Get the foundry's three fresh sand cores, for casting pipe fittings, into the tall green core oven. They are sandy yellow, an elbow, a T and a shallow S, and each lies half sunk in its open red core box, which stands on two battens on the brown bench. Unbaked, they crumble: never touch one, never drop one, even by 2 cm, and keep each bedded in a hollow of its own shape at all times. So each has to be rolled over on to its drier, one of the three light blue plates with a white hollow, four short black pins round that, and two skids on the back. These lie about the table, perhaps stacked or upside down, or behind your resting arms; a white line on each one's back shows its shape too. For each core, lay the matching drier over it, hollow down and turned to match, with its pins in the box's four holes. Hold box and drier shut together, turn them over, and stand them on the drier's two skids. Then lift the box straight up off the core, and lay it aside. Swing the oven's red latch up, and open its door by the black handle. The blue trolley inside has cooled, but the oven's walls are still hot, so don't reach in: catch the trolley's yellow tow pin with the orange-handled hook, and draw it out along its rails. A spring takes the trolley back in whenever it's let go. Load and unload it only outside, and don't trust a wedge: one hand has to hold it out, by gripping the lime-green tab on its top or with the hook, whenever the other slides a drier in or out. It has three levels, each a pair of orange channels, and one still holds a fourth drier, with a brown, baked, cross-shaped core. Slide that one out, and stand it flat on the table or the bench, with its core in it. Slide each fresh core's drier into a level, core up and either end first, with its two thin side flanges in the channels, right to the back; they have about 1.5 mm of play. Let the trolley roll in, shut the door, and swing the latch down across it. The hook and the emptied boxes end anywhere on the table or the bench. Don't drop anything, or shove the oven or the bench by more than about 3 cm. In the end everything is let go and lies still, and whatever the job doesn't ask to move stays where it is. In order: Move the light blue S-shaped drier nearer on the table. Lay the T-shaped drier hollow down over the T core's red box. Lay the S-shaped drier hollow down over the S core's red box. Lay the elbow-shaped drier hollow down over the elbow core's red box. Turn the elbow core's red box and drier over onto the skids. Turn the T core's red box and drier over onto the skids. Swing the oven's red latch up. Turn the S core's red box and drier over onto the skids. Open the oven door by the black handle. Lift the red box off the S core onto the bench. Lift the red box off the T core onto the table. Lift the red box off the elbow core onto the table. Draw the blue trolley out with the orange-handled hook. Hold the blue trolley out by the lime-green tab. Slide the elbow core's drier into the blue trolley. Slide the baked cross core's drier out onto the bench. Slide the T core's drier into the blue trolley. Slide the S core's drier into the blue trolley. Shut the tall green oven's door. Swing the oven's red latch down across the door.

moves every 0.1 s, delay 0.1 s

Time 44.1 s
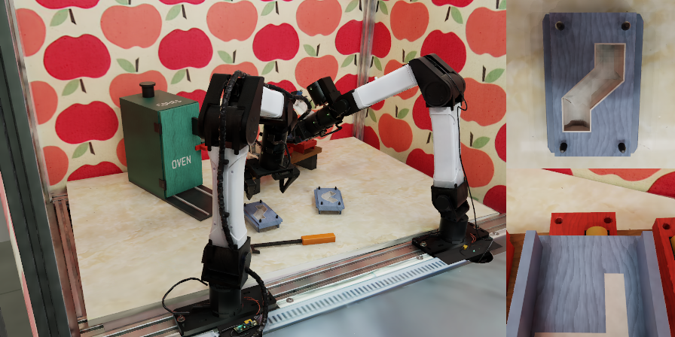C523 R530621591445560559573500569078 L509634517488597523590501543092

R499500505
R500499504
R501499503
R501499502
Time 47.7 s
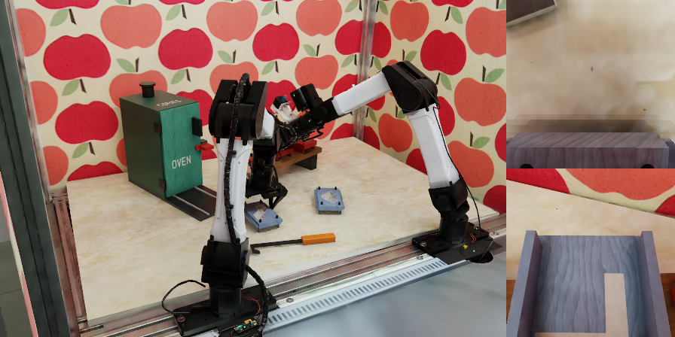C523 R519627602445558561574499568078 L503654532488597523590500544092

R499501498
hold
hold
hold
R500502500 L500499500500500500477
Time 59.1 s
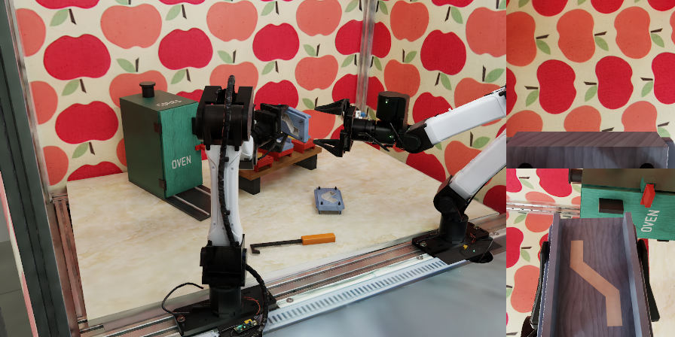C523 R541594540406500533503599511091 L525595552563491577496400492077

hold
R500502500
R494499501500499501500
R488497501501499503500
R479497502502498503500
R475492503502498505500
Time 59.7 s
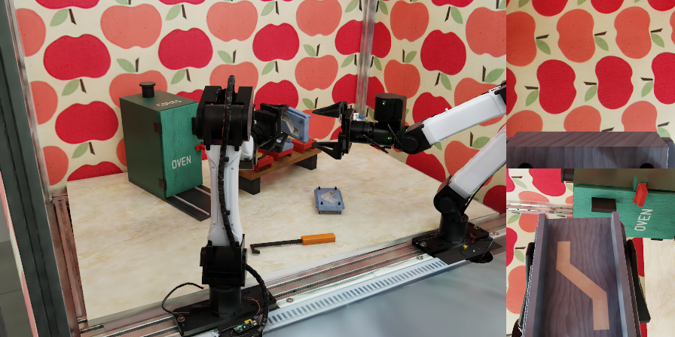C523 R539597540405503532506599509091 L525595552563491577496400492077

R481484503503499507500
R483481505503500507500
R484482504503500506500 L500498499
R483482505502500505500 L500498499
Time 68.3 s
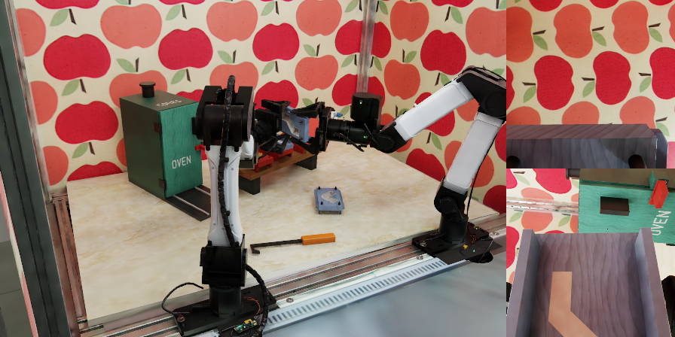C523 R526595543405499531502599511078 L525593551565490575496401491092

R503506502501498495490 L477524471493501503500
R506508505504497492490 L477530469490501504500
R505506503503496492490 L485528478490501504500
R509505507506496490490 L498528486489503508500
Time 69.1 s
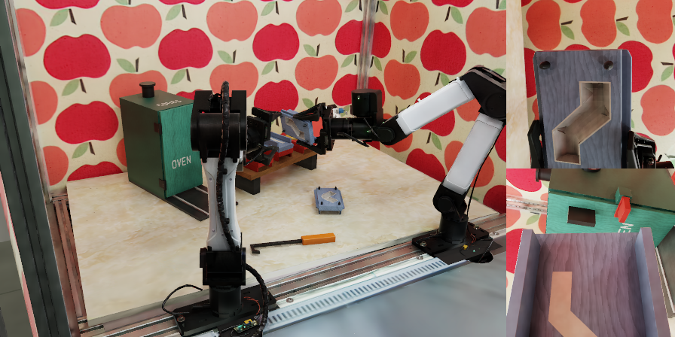C523 R530600551406512530519596519078 L519598541567504574508400498092

R517511525518495480490 L519536495486506528500
R517514524518495479490 L518540493485506529500
R517517523517494478490 L517542492485507530500
R518520524516495477490 L516544490484507531500
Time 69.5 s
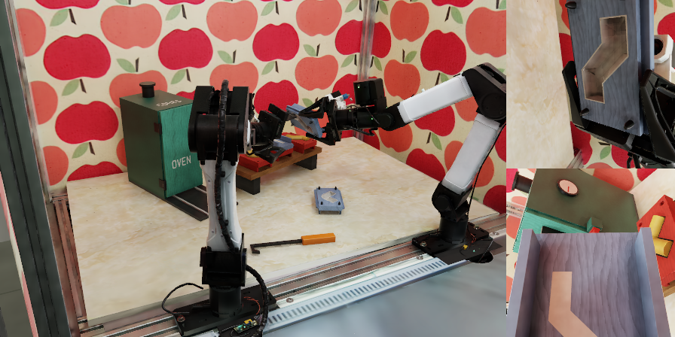C523 R536600562409523534535586536078 L526600541569523568531405501092

R518521524516495477490 L515546490484507531500
R519521526516496477490 L515552490482507532500
R520521527517496476490 L513557489480507533500
R520520528517497476490 L511556488480507533500
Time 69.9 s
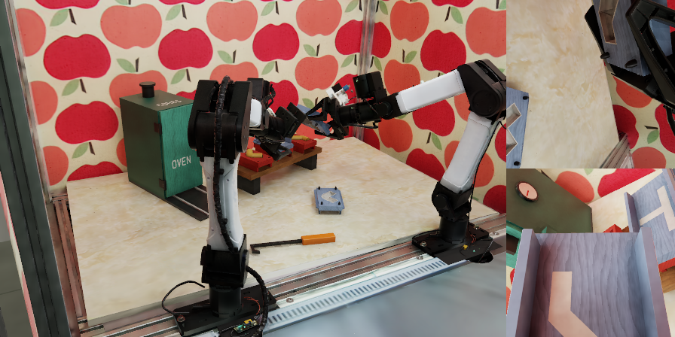C523 R542604572415536539552570550078 L534604540566544561554416502092

R521518528517497476490 L509552486481507533500
R521517530517498476490 L508550485481507534500
R522517531517498476490 L507549484482507534500
R522517531517499476490 L505548483482507535500
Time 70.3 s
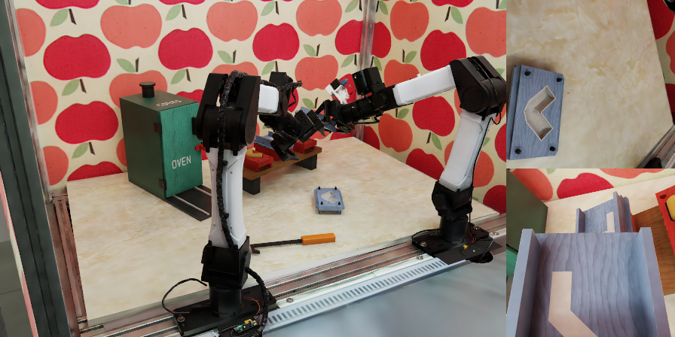C523 R548608583423546545564547561078 L541610540555565552575434503092

R523518531517499477490 L503549482481507535500
R522517530516499477490 L501547482481507535500
R521515530516499478490 L500546482481507536500
R514513528514499482490 L498548483482505536500
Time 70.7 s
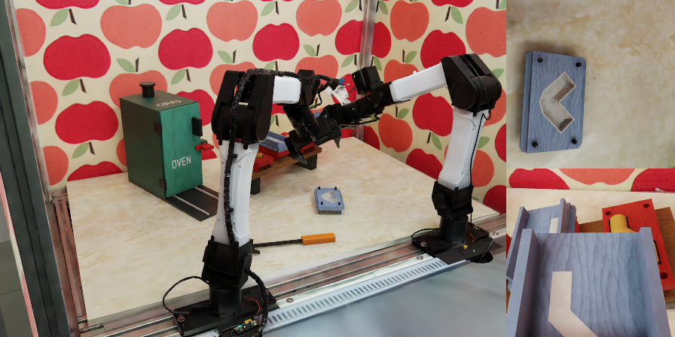C523 R554612593434553553571520568078 L548616540540581543590456501092

R508511525512499485490 L497549486483504537500
R498513521507498490490 L495546485483504534500
R492511518504499494490 L492540484484504531500
R490508514503499497490 L487533482486503526500
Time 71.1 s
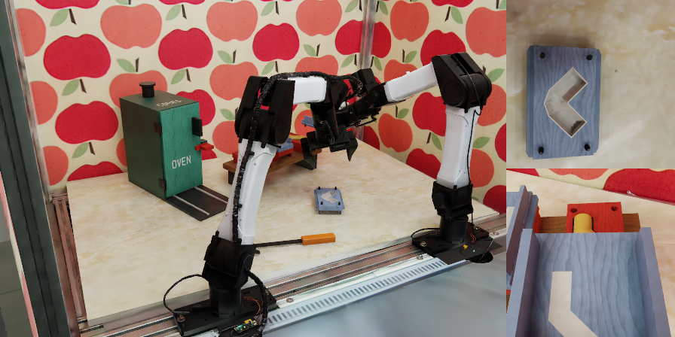C523 R556617600441558557571503571078 L556623542521591536598479498092

R490505511 L486527482488503521500
R490502510 L487524484489502518500
R490500509 L489524486490502515500
R490499508 L491524487490502514500
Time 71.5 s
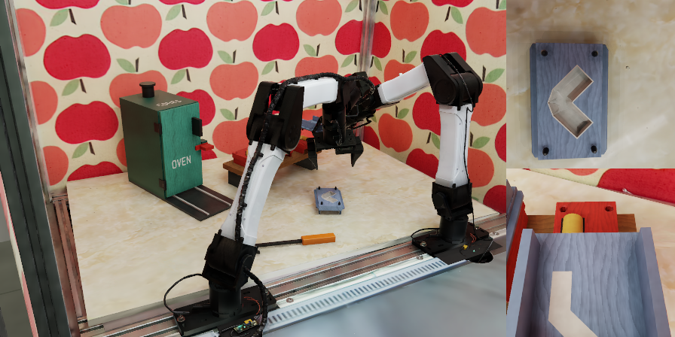C523 R554620604443559557571500571078 L557625542512593534599489496092

R493499505 L488525484490502513500
R492499505 L487523484490502512500
R492500505500500501490 L485523484490501512500
R490501506 L485523484490501512500
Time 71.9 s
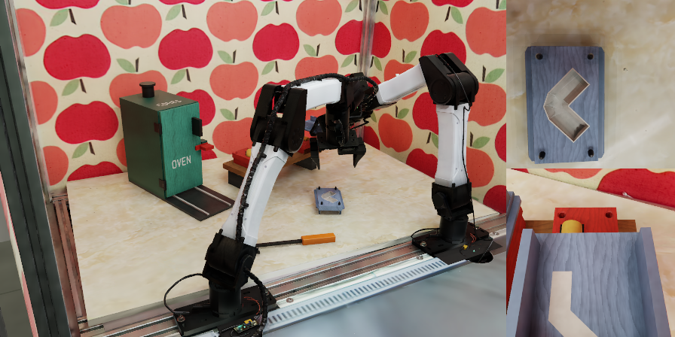C523 R553621605443558558571499571078 L559626543510594533599491495092

R492501504 L486522485490501511500
R495501502 L486523485490501511500
R496499500 L487520485491501510500
R497498501 L489514487493501507500
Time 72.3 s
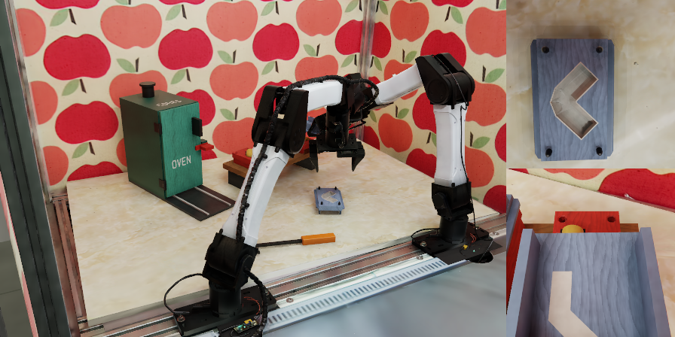C523 R551621607443559557570499571078 L557628542507595531600494495092

R497498501 L492506490496500505500
R497498501 L495502493497500503500
R497499500 L497502495
R498500500 L498501498
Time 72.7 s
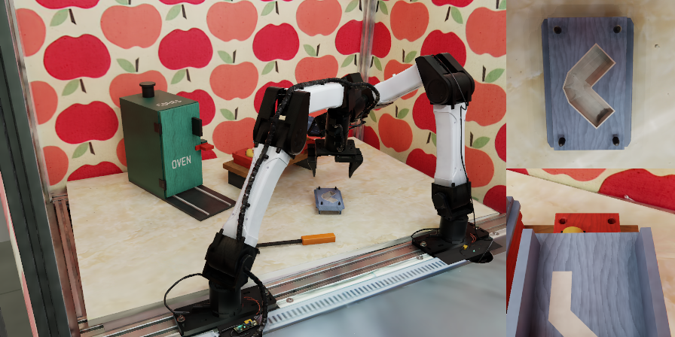C523 R551621607442558557570499571078 L555631539501597526600501494092

hold
hold
hold
R495505505497501499490 L503508507503499497500
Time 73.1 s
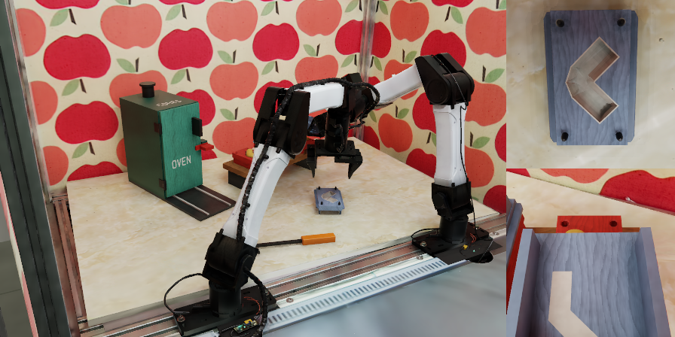C523 R550621607442558558570499571078 L555631538500597525600501494092

R489510509495502498490 L505517513505499496500
R485511512495501498490 L505531512504498497500
R487513509494501497490 L505534512504499497500
R492511505495501497490 L505527512504499497500
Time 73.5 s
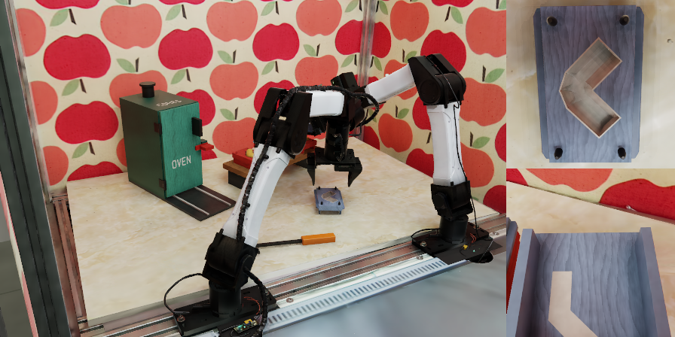C523 R546622611442558558571500571078 L555638539500597525600501494092

R492509506496501497490 L503526512504499497500
R492508506496501497490 L502524511503498497500
R492508506496501497490 L500523510502498498500
R493509505497501498490 L499520509
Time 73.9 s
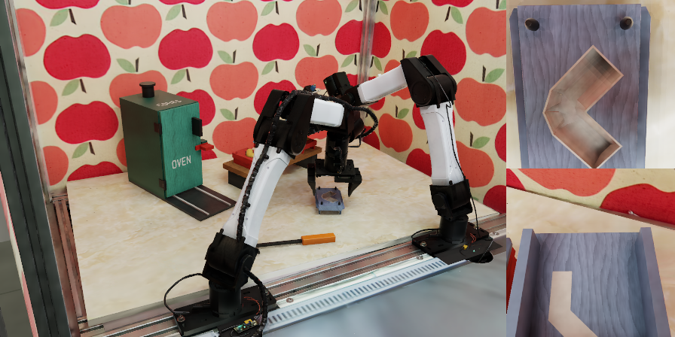C523 R542622615443559557571501570078 L556646540501596526600500494092

R494509504498500499490 L498517508
R495508504 L497515507
R497506503 L497511507
R498506501 L496511506500499500500
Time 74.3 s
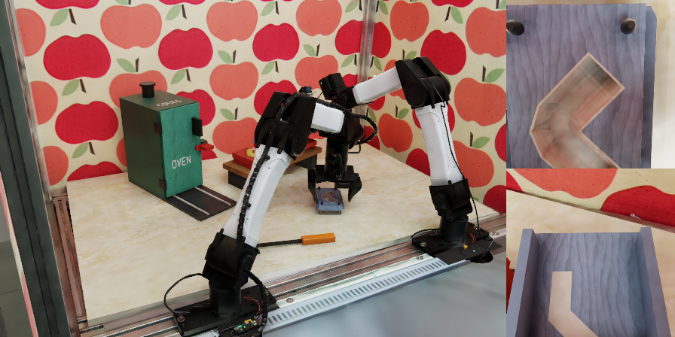C523 R540624617443559557572501570078 L557650541502596527600500494092

R500507499 L495512505
R500510498 L494513504
R500510498 L495511504
R500511498500500499490 L495509503
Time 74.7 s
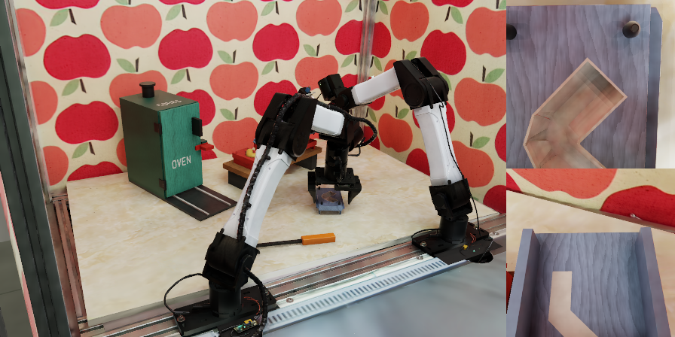C523 R539625618443559557572501570078 L556652541502596527600500494092

R501512497 L495507504
R502512497 L495506503
R503514496 L495506503
R504514495498500498490 L495506503
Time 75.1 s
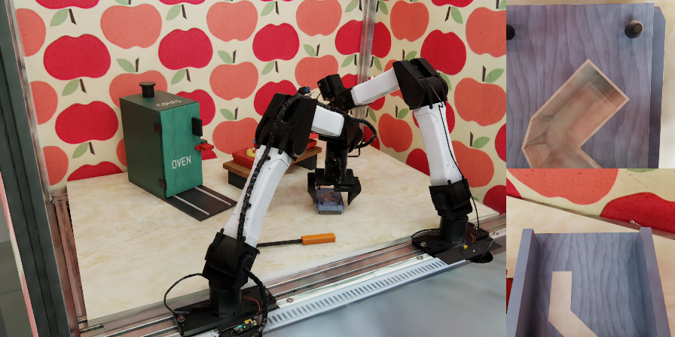C523 R538624619443558558572500570078 L556653541502596527600500494092

R504514495498500498490 L496504503
R504514495498500497490 L498503502
R504513495498500498490
R503511496498499498490
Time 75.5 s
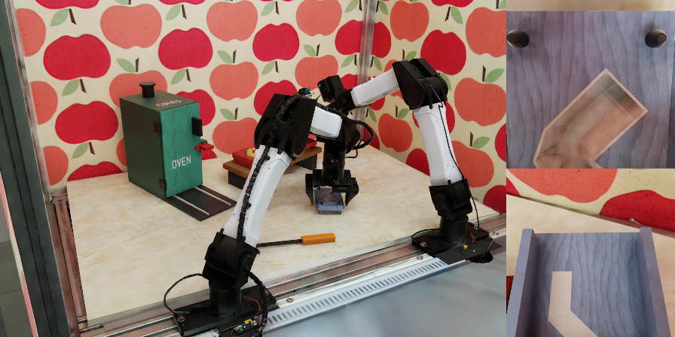C523 R539626618443558558572500570078 L555654542501596527600500495092

R502507497
R500503499
hold
hold
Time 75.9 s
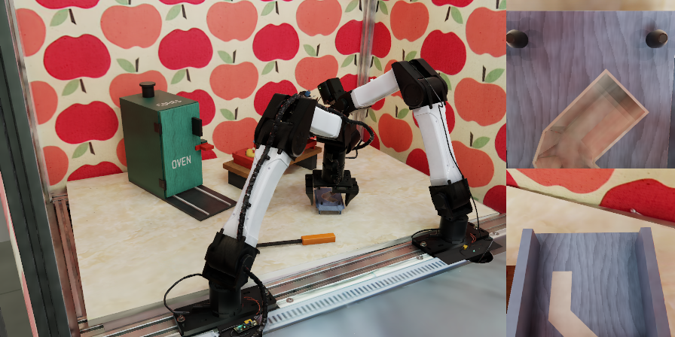C523 R539628618444559558572500570078 L555654542502596527600500495092

R500503499 L500500499499500500476
R500504500501499499490 L500500499499500500476
R500506499 L500500499499500500487
R500507500501499499490 L500500499499500500492
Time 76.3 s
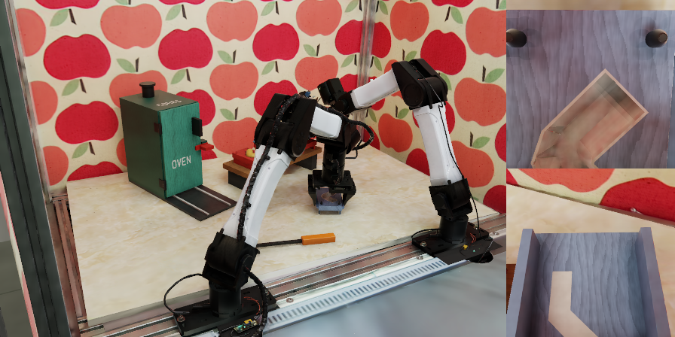C523 R539628618444560557571500570078 L555654542501596527600500495078

R499507501 L500500499499500501492
R499505501 L499500498498500501492
R499505501 L499489498499500500490
R499505501 L499481498
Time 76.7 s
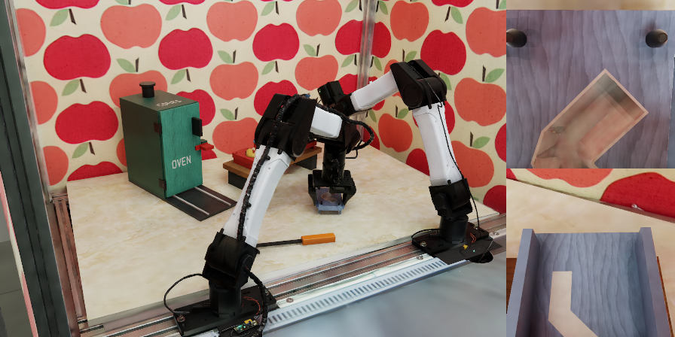C523 R539630618444560557571499570078 L555654542501596527600500495078

R499506501 L500475498501500499490
R499506501 L501471501502500498490
R499506500 L502469503504500497490
R500506500 L503469504505500497490
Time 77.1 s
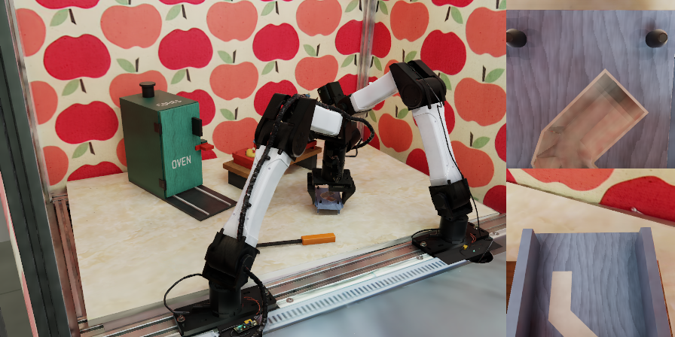C523 R539630618444559558571499570078 L554653541499597524600502495078

R500508499 L503469504504500497490
R500508499 L503467503504500497490
R500506499 L503466503504500497490
R500504500 L504469504504500497490
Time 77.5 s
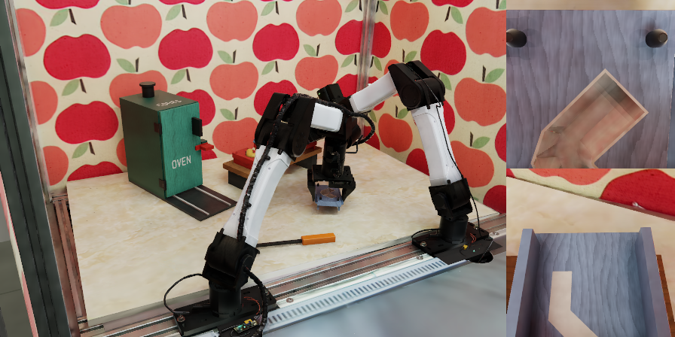C523 R539632618444560558571499570078 L554650541499597523600503495078

R500503500 L505470505504500497490
R500503500 L506472506504500497490
R500503500 L505478505504500497490
R500503500 L504485503503500498490
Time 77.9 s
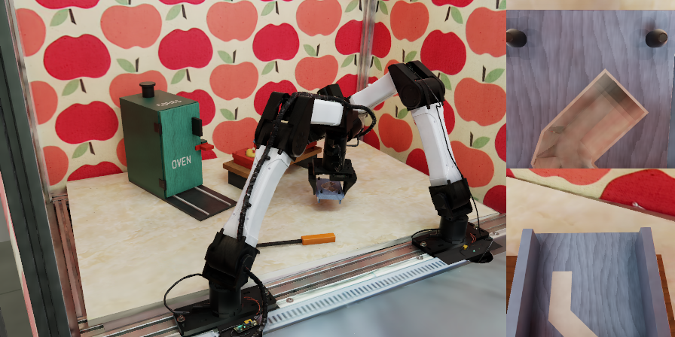C523 R539632618444559558571499570078 L554645542499597524600502495078

R500503500 L503488502503500498490
R500503499 L503488502503500498490
R500503499 L504488503503500498490
R500504499 L504488503503500498490
